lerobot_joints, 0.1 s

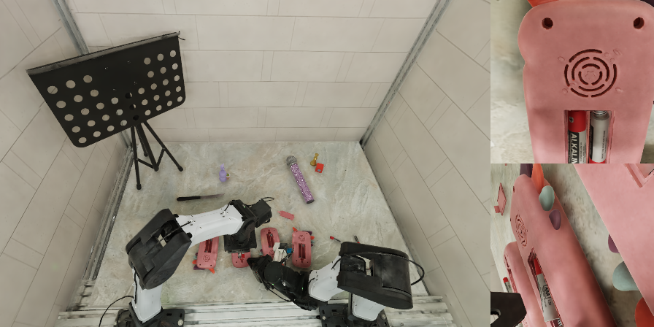R joints 70 99 17 47 21 104, 171 0 32, 59 61 -53, -37 -38 -85, 0. L joints -52 109 73 -55 -2 -58, 208 40 51, 1 2 -100, 9 -100 -2, 5. Camera -106 53 902, 63 -4 -78, -3 -100 3
{"right_j1.pos": 70.2, "right_j2.pos": 98.7, "right_j3.pos": 17.1, "right_j4.pos": 47.0, "right_j5.pos": 20.5, "right_j6.pos": 104.4, "right_grip.pos": 0, "left_j1.pos": -51.9, "left_j2.pos": 108.7, "left_j3.pos": 72.9, "left_j4.pos": -54.7, "left_j5.pos": -1.7, "left_j6.pos": -57.9, "left_grip.pos": 6}

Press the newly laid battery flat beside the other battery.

{"right_j1.pos": 70.2, "right_j2.pos": 98.7, "right_j3.pos": 17.1, "right_j4.pos": 47.0, "right_j5.pos": 20.5, "right_j6.pos": 104.4, "right_grip.pos": 0, "left_j1.pos": -52.3, "left_j2.pos": 107.4, "left_j3.pos": 73.6, "left_j4.pos": -56.6, "left_j5.pos": -0.6, "left_j6.pos": -58.4, "left_grip.pos": 0}
